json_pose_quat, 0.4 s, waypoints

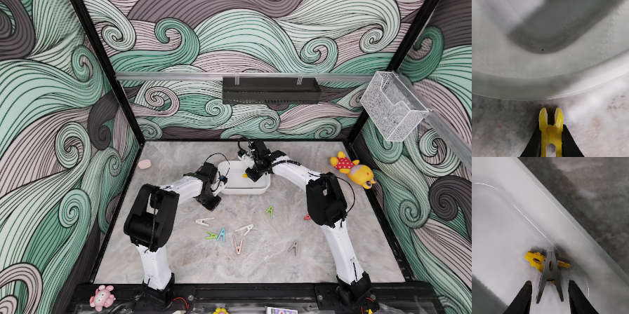R 495 -10 43, 41 24 -88, 71 -69 14, 37. L 346 168 14, 19 -15 -97, -63 -78 0, 19. Camera -118 74 872, 65 -1 -76, 0 -100 1
{"right": {"position": [0.495, -0.010, 0.043], "rotation": [0.028, -0.885, -0.394, -0.246], "gripper": 0.037}, "left": {"position": [0.346, 0.168, 0.014], "rotation": [0.039, 0.937, -0.329, 0.113], "gripper": 0.019}}

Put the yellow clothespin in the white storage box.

{"right": {"position": [0.459, -0.029, 0.082], "rotation": [0.025, -0.891, -0.396, -0.221], "gripper": 0.038}, "left": {"position": [0.331, 0.174, 0.033], "rotation": [0.037, 0.938, -0.333, 0.093], "gripper": 0.000}}
